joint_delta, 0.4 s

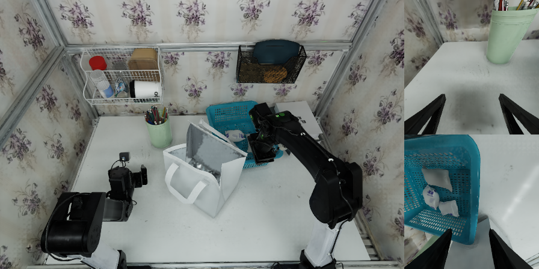R joints 18 108 97 -68 2 98, 378 -174 158, 23 5 -97, -95 -19 -24, 61. L joints -2 91 20 46 -7 1, 377 319 77, 91 12 -40, 10 -99 -7, 88. Camera -145 35 886, 65 -1 -76, -1 -100 0

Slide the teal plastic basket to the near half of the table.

R496506509475499503499
